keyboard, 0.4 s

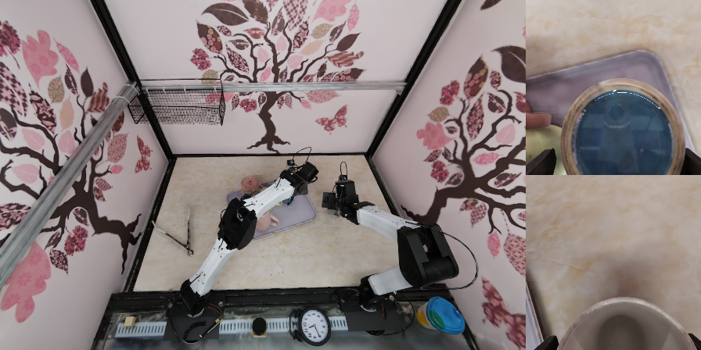R 330 795 530, 10 71 69, 99 -1 -14, 92. L 118 770 580, -5 79 62, 100 1 7, 93. Camera 877, 0 76 64, 100 0 0

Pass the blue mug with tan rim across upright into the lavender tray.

L> a5 f24 w12 k1 j1
